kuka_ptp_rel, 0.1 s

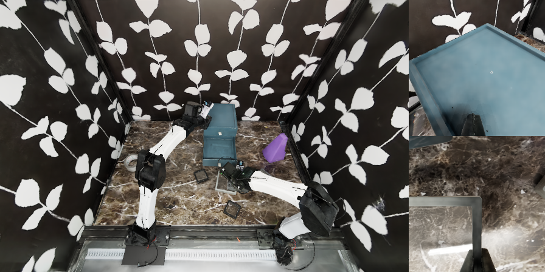R joints 48 88 54 -47 17 57, 230 -122 65, 33 -8 -94, -20 -98 1, 8. L joints -22 122 111 -17 16 10, 554 19 236, 66 -59 -46, -67 -75 0, 0. Camera -113 52 907, 62 -1 -78, 0 -100 1

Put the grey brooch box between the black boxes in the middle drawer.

R: PTP_REL {A1 0.65, A2 -0.81, A3 0.37, A4 -1.11, A5 0.33, A6 -1.21}
R: GRIP(0.0)
L: PTP_REL {A1 0.01, A2 0.10, A3 0.28, A4 -0.33, A5 0.05, A6 -0.06}
